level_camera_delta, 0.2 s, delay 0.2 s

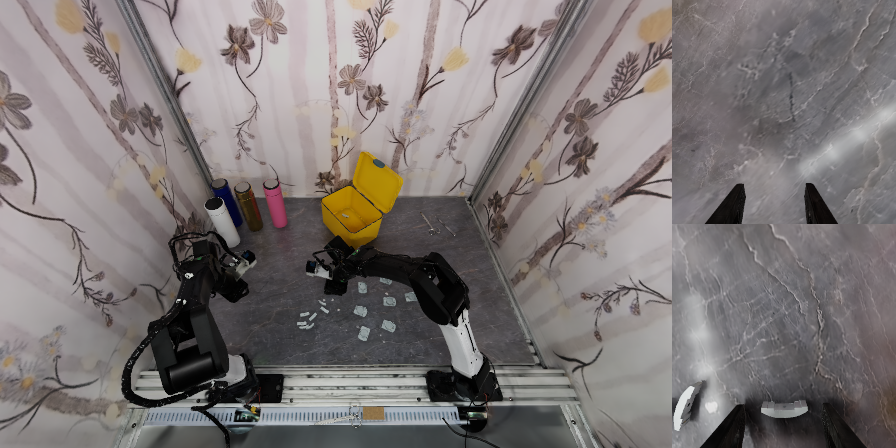R -19 880 443, -43 90 7, 16 0 99, 53. L -301 819 397, 20 94 28, 83 0 -56, 41. Camera 897, 1 77 63, 100 -1 0

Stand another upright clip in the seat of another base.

R499498500500500501470 L521502495492486499501
